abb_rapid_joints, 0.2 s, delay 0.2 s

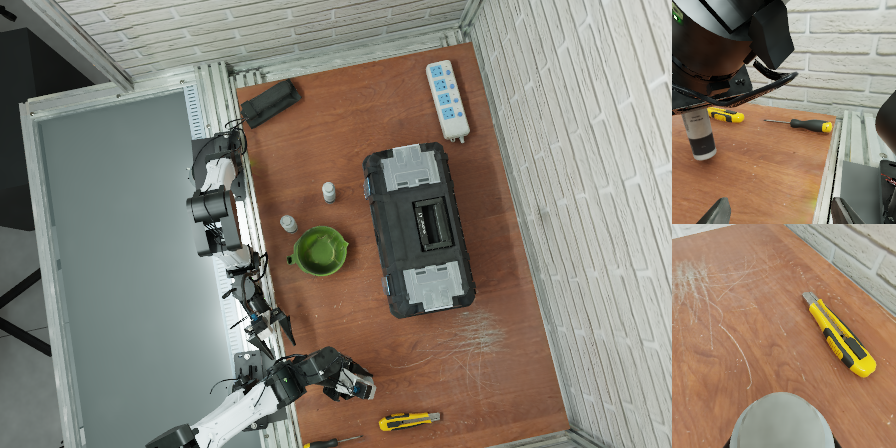R joints 23 59 24 -5 40 29, 294 -298 114, 78 -36 -51, -42 -91 0, 35. L joints -86 125 45 81 -21 1, 99 -193 103, 43 -90 1, -90 -43 0, 60. Camera 260 -65 1332, 1 13 -99, 99 -12 -1
T_ROB_R: MoveAbsJ [22.6,59.0,23.7,-5.3,39.6,28.7], vmax, fine, tool0;
T_ROB_R: g_MoveTo 34.6;
T_ROB_L: MoveAbsJ [-85.7,125.5,45.4,81.2,-20.9,1.0], vmax, fine, tool0;
T_ROB_L: g_MoveTo 59.9;

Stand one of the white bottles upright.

T_ROB_R: MoveAbsJ [22.4,59.3,22.7,-4.8,39.0,28.9], vmax, fine, tool0;
T_ROB_R: g_MoveTo 0.0;
T_ROB_L: g_MoveTo 60.1;
